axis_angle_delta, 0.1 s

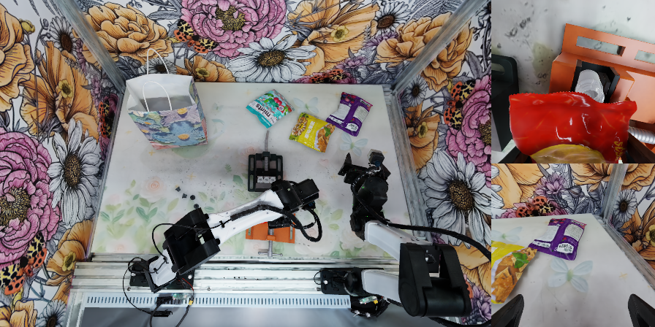R 385 -339 117, 93 -24 -27, -23 -97 6, 93. L 213 -47 63, 8 1 -100, -98 -16 -8, 70. Camera 58 51 912, 35 0 -94, 4 -100 1

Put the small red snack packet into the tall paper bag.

right position: 0.0 0.0 0.0
left position: -0.1 0.1 0.5; rotation: -0.83 -0.55 0.05 0.5; gripper: 6.8
